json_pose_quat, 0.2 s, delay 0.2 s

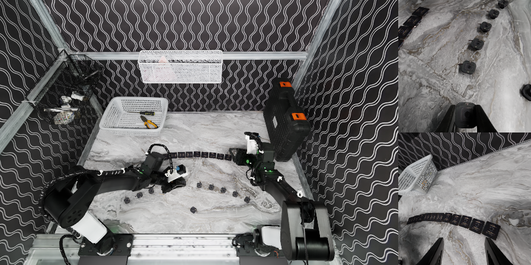R 362 -227 143, 76 47 -44, 23 -84 -50, 50. L 244 18 57, 11 -77 -63, -99 -16 2, 25. Camera -125 -62 879, 63 0 -78, 0 -100 0
{"right": {"position": [0.362, -0.227, 0.143], "rotation": [0.287, -0.848, 0.013, -0.445], "gripper": 0.050}, "left": {"position": [0.244, 0.018, 0.057], "rotation": [0.284, 0.691, -0.582, 0.322], "gripper": 0.025}}

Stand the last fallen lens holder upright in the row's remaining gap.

{"left": {"position": [0.255, 0.005, 0.042], "rotation": [0.278, 0.687, -0.579, 0.341], "gripper": 0.018}}
